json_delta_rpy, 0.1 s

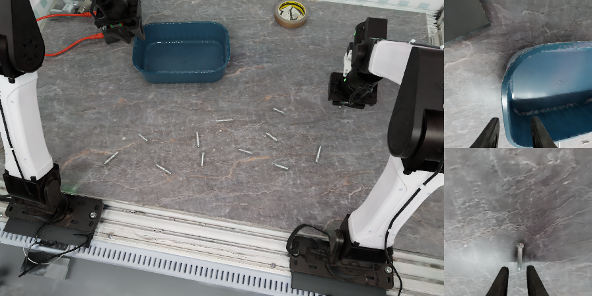R 381 -293 27, 24 -1 -97, 3 -100 2, 19. L 433 238 95, 7 -20 -98, 16 -96 21, 35. Camera -112 -89 728, 41 8 -91, 18 -98 -1

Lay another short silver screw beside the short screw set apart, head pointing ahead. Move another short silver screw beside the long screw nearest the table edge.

{"right": {"position": {"x": -14.8, "y": 19.1, "z": 2.3}, "rotation": {"roll": -1.7, "pitch": 1.4, "yaw": 6.7}, "grip": 0.21}, "left": {"position": {"x": -11.1, "y": -2.5, "z": 8.6}, "rotation": {"roll": 0.6, "pitch": 0.8, "yaw": 2.4}}}
